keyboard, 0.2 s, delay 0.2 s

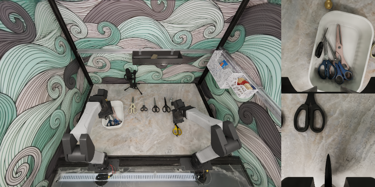R 273 844 406, -1 94 35, 100 1 0, 11. L -240 742 406, -9 94 32, 94 -3 35, 48. Camera 878, 0 76 65, 100 0 0

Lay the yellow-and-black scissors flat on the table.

R> f5 x11 L> x1
